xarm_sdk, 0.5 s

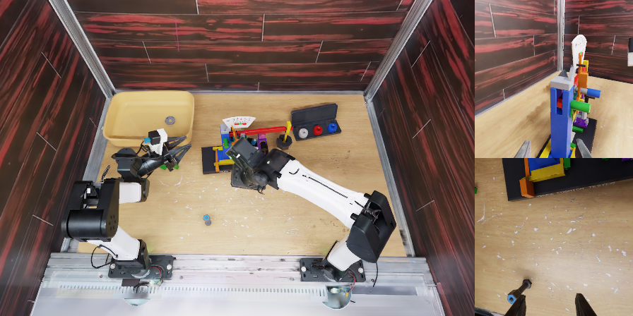R 239 -11 169, 29 30 -91, 0 -95 -31, 39. L 351 169 208, 54 -84 7, -84 -54 1, 35. Camera -137 -15 981, 49 2 -87, 2 -100 -1
right.set_servo_cartesian([239.4, -11.5, 168.8, -161.2, -16.1, -5.3])
right.set_gripper_position(351)
left.set_servo_cartesian([351.5, 169.2, 208.0, 10.7, -86.1, 112.2])
left.set_gripper_position(314)

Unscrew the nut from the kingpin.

right.set_servo_cartesian([191.1, 49.9, 139.7, -173.0, -3.8, -7.7])
right.set_gripper_position(341)
left.set_servo_cartesian([351.4, 169.2, 208.0, 10.5, -86.1, 112.3])
left.set_gripper_position(320)
